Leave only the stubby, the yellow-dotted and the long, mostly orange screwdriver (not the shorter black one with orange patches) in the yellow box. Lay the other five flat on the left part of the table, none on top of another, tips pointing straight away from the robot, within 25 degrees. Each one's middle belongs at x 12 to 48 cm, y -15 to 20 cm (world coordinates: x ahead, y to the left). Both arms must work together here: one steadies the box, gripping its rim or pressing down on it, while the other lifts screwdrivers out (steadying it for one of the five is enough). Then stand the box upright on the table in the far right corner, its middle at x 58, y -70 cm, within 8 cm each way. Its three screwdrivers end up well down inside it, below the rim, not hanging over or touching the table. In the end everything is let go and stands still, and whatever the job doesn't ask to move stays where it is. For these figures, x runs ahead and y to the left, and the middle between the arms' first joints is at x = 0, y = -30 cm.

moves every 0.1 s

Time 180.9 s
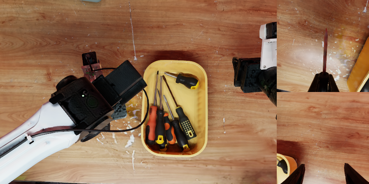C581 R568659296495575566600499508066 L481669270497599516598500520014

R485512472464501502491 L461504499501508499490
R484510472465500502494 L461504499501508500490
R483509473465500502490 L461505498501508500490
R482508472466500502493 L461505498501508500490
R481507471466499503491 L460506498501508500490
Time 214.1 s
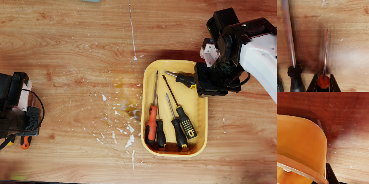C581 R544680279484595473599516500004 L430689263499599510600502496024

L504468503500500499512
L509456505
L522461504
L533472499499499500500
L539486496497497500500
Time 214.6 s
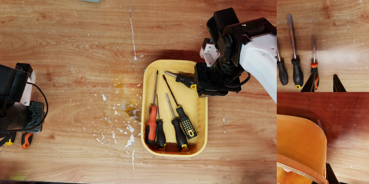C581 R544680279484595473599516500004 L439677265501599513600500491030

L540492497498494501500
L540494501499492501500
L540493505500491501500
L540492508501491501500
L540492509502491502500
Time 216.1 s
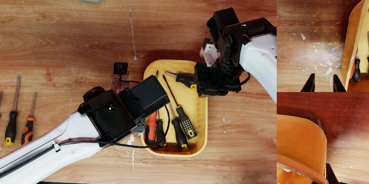C581 R544680279484595473599516500004 L494671264502599513600498498030

L538499498502493504500
L537500497502493504500
L523501498502493504500
L518502497502493504492
L515502497502493504492
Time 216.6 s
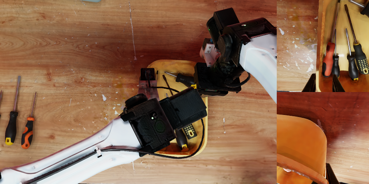C581 R544680279484595473599516500004 L508671262502599514600498502025

L518501498502494504500
L516502497502495504500
L511503497502496504500
L507503498502496504500
L506503499502496504500
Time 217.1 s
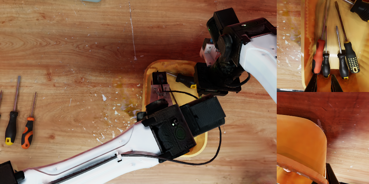C581 R544680279484595473599516500004 L515671260501599514600498506023

L506503500502497504500
L506503500502497504500
L506504499502497504500
L506504499502497504500
L503503500502498504500
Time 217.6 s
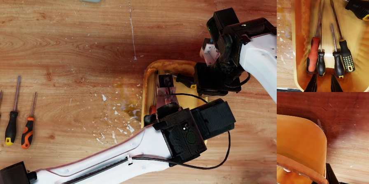C581 R544680279484595473599516500004 L519671258500599514600499507023

L500503501502498504500
L497503502502498504500
L497503503502498503500
L498503503502498503500
L498503502502499503500
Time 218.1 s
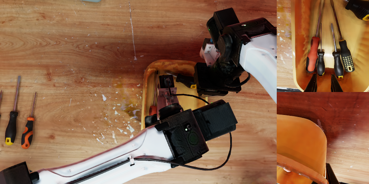C581 R544680279484595473599516500004 L518671258499599515600499508023

L498503502502499503500
L499502501
hold
hold
hold
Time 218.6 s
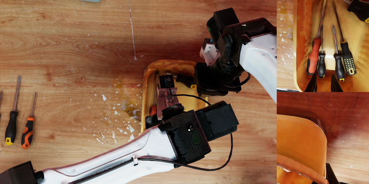C581 R544680279484595473599516500004 L518672259497599517600501509023

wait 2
L500509499
L500519499
L499529499
L498536498
L501535499
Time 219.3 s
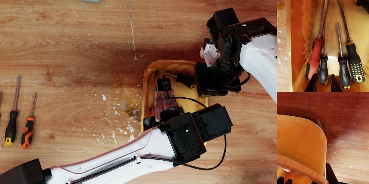C581 R544680279484595473599516500004 L517678258496599516600503509023

L503532501
L504527501
L503524501
L503521501
L502519501
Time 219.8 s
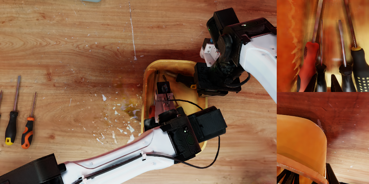C581 R544680279484595473599516500004 L518687259497599517600501509023

L500516500
L499513500
L499509499
L499508499
L498507499
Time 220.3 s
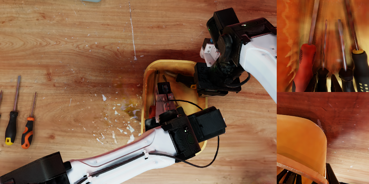C581 R544680279484595473599516500004 L519689259497598517600501509023

L498507499
L498507499499500500494
L498507499499500500494
L498507499499500500480
L498506499499500501482
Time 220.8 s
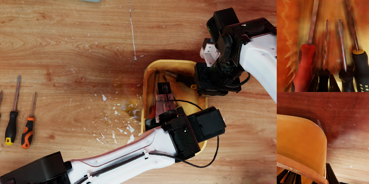C581 R544680279485595473599516500004 L519689259498598517600501509018

L498505498499500501483
L497505498499500501483
L497505499499500501483
L498492499
L498478498
L498464498
L498451499
L501441500
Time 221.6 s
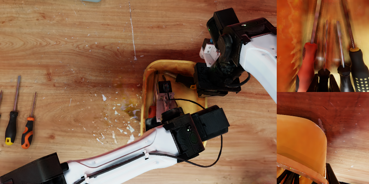C581 R544680279484595473599517499004 L518686259495599516600503509018

L500436499
L498447498
L495460497
L494472496
L496476498
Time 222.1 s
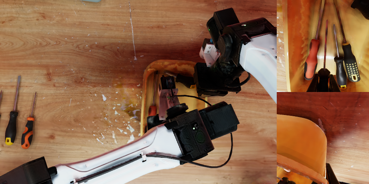C581 R544680279484595473599517499004 L518676259494599516599505509018

L499476499501500496490
L500476499501500496490
L501477500501500496490
L502484500501500497490
L503492500
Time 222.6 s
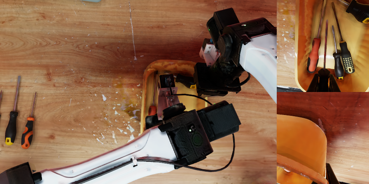C581 R544680279484595473599517499004 L518670259497598517600502509018

hold
L500503499
L501502500
L501502500
L501502500
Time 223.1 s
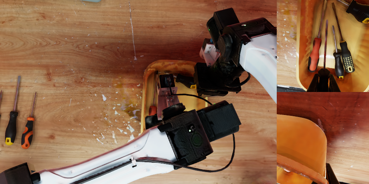C581 R544680279484595473599516499004 L518669259497599517600502509018

L501502500
L501502500
L501502500
L501502500
L501502500
L488501501500502500490
L475499501500503500490
L461498501500505500490
L455492504500506498490
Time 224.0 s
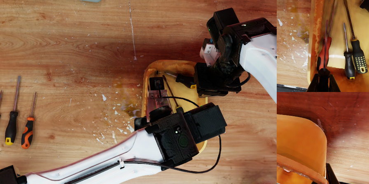C581 R544680279484595473599516500004 L510671258495599515600504507017

L456491507501506497490
L457494506501506497490
L458499504501506498490
L457503504501506499490
L457504504501505499490
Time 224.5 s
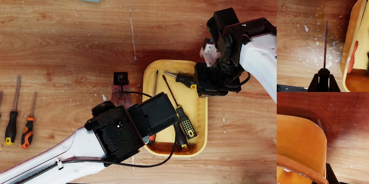C581 R544680279484595473599516500004 L491669259497599515600502503017

L457505504501505499490
L457506504501505499490
L457506504501505499490
L457506503501505499490
L457507503501505499490
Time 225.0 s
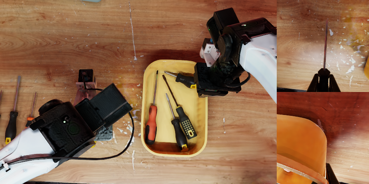C581 R544680279484595473599516500004 L475670261498599516600502502017

L457507502501506499490
L457508502501506500490
L457508502500506500490
L457508502500506500490
L458511502500506500490
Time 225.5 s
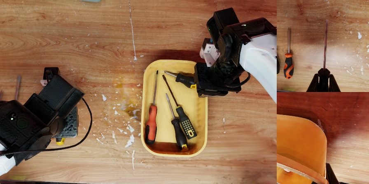C581 R544680279484595473599516500004 L454673263498599515600502502017

L459514500500507500490
L466524500500507500490
L473531500501507500490
L486535502501507499490
L495535504502506499490
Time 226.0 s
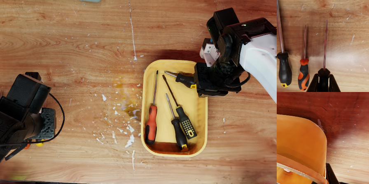C581 R544680279484595473599516500004 L441681261497599513600503500017

L502528507503505498490
L502525507503504498490
L502517506503502498490
L501511505503502499490
L500508503
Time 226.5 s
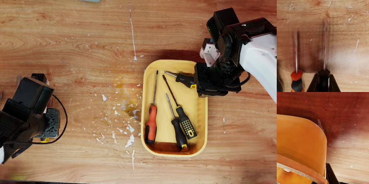C581 R544680279484595473599516500004 L442689263500599516600501497017

L499507501
L498497499500501500514
L498486498499501500514
L501473498499501500512
L506461500
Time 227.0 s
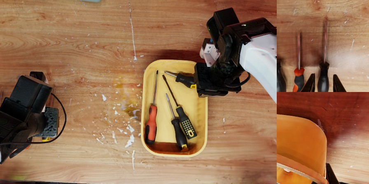C581 R544680279484595473599516500004 L443684264500599517600501496030

L518466498500499500500
L527475493498498501500
L533488490496495502500
L533495493496492503500
L533499496498490503500
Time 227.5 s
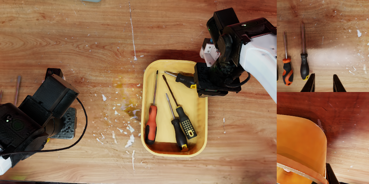C581 R544680279484595473599516500004 L456675263502599516600499494030

L535498498499490503500
L536496500501490502500
L536496502501490502500
L536497502501490503500
L535498501501490503500
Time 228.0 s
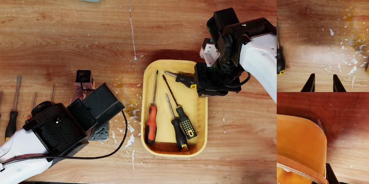C581 R544680279484595473599516500004 L475673261501599515600498500030

L535498501501491503500
L534498500501491503500
L535498501501491503500
L535499501501491504500
L534500501500491504500
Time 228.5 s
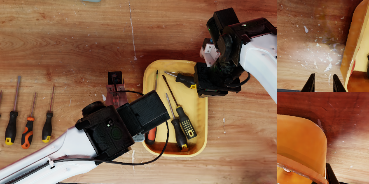C581 R544680279484595473599516500004 L494671260501599516600497507030

L534501500500491504500
L533503500500490505500
L533504499500490505500
L532506499500489505500
L529506499500489505500
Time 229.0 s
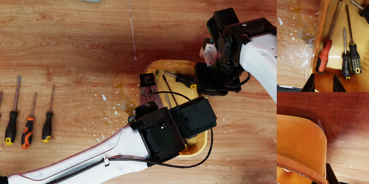C581 R544680279484595473599516500004 L510670259501599515599497515030

L516506500501491506500
L512507500501492506495
L509507500500493507495
L512508501500494506500
L510509500501495506500
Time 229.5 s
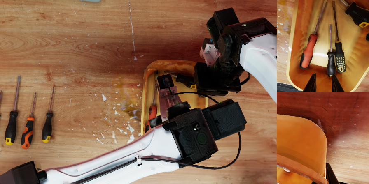C581 R544680279484595473599516500004 L522670259500599515597497524026

L505509499500495506500
L502508500501496506500
L501508501501496506500
L500509501501497506500
L501509500500497506500
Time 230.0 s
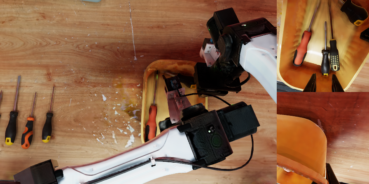C581 R544680279484595473599516500004 L526670258499599515596497527026

L501509500500497506500
L500509501501497506500
L497510500501498506500
L494510500501499506500
L493509501500499506500
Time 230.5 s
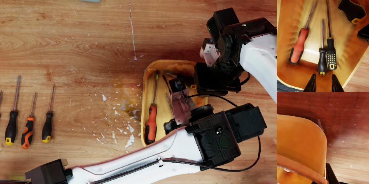C581 R544680279484595473599516500004 L529670257498599515596498529026

L493509502501499505500
L493509502501499505500
L493510502501500505500
L493509502500500505500
L494508501500500504500
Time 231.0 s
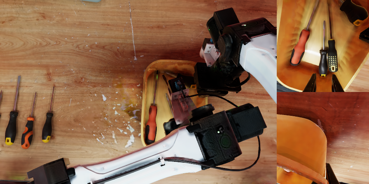C581 R544680279484595473599516500004 L528671258495599516596500530026

L495505500
L497502500
L498500500
hold
L501498500
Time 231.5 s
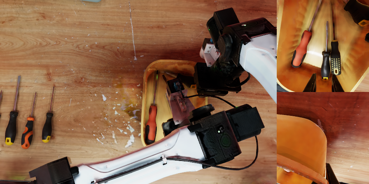C581 R544680279484595473599516500004 L527673258493599516595502530025

L501498500
L501498500
hold
L501498500
L501498500
hold
L500508500
L500517499
L500526499
L503527500
L507524502502500496500
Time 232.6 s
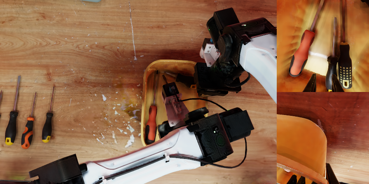C581 R544680279484595473599516500004 L524682257489598514595507529026

L509521503502500495500
L510517504502500494500
L509517503502500495500
L507517502501500497500
L507520501
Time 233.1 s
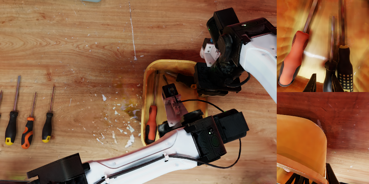C581 R544680279485595473599516500004 L525686258493598517596502529025

L506521500
L503519499
L501516498
L500513498
L501510498
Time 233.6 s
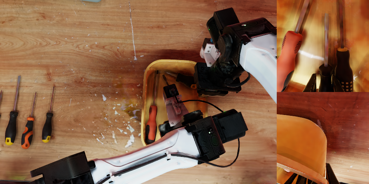C581 R544680279485595473599516500004 L526689258493598517596501529025

L501509498
L501506498499500500495
L501503498499500499495
L500501498499500499477
L499502498498500500479
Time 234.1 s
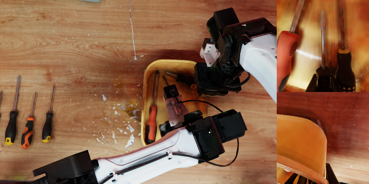C581 R544680279485595473599516500004 L527690258494598517596501529020

L499501498498500500480
L499501498499500500481
L499501498499500500481
L499488499
L499474499
L499460499
L500447499
R500501502 L501439501
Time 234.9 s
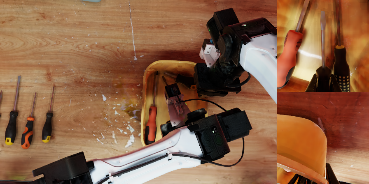C581 R544680278484595472599517500004 L527684258493599515596502529020

R500501502 L499437501
R500501502 L496451501
R500501502 L494466500
R500501502 L492479499
L495481501
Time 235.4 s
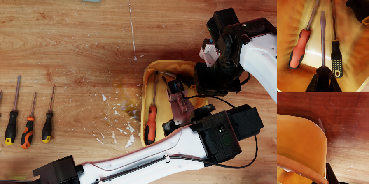C581 R544680279484595473599517500004 L527675257492599514595504530020

L499481502
L500481502502500498490
L501482503503500498490
L502484503503500497490
L501488503502500498490
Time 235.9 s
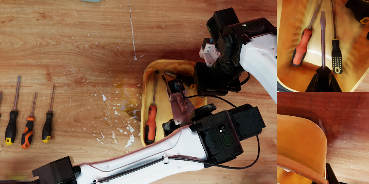C581 R544680279484595473599517500004 L527672257492599514595503530020

L500491502
L501494503
L500498502
hold
hold
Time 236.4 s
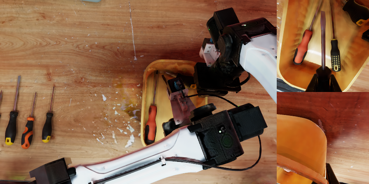C581 R544680279484595473599517500004 L527670258493599515595502530020

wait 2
R507493506500501500497 L493491501
R512485512500502500497 L487480501
R519481519500509500497 L475475501500502500490
R524482522499515500497 L464475500500505501490
R525490518497520500497 L455487502499508503490
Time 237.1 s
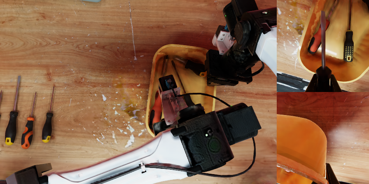C581 R549675285482596478598517493004 L522662257496599516596500528020

R522495514495524500497 L455497505499510502490
R518499514495525501497 L458506506500512501490
R515500515495526501497 L462510506500513500490
R514500518496527502497 L465511506500512499490
R514500520497528503497 L467511507501512498490
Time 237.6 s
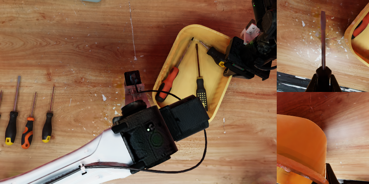C581 R560673291478596483592514463004 L502660258494599516598503518020

R513499522499529504497 L466513507500511498490
R513500525500529504497 L466514506500510498490
R513499528501529504497 L467516506500509498490
R513499530501528503497 L468518505500508498490
R514499531502528503497 L468519504499508498490
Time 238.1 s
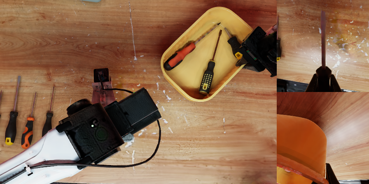C581 R569672297473596491571513431004 L483664260495598517600503508020

R514499531502528503497 L468519504499508498490
R515499530502529503497 L468519504499508498490
R516499532503529503497 L468519503499508497490
R516499533503529503497 L468519503498508497490
R517499534504529503497 L468519503498508497490
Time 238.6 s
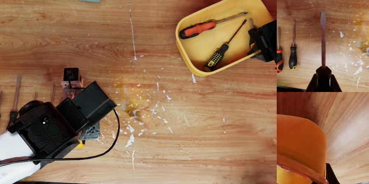C581 R576672303472596499542512410004 L466669262496598517600504504020

R517498535504529503497 L470522503498508497490
R518498536505529502497 L471525502498508497490
R519497537505529502497 L477532501499508497490
R520497538505529501497 L484537502499507497490
R522497538506529500497 L496540503499507497490
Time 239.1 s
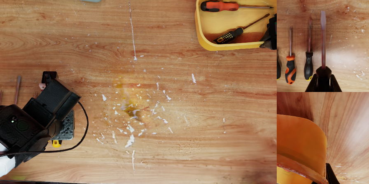C581 R583671309472596507512511401004 L452677262495599516600505500020

R524498538506529499497 L504539505500505496490
R525498538506529499497 L508534506500504496490
R527498539506529498497 L508530505500502496490
R528497540506529497497 L508521505500501496490
R529496539506530497497 L507516503500501496490
